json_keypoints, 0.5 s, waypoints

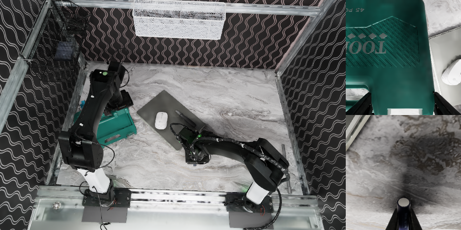R 177 -73 13, 0 0 -100, 5 -100 0, 13. L 340 271 186, 9 4 -99, 47 -88 1, 74. Camera -110 44 989, 47 -1 -88, 3 -100 2
{"right": {"points": [177.4, -72.6, 133.0, 176.6, -56.0, 13.0, 178.2, -89.1, 13.0]}, "left": {"points": [328.2, 266.1, 305.1, 361.8, 229.3, 186.3, 317.5, 312.0, 185.2]}}

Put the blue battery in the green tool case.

{"right": {"points": [183.6, -35.8, 195.2, 192.2, -9.0, 78.1, 190.1, -28.7, 75.1]}, "left": {"points": [329.8, 267.2, 306.1, 358.0, 232.6, 187.0, 318.3, 306.7, 185.8]}}
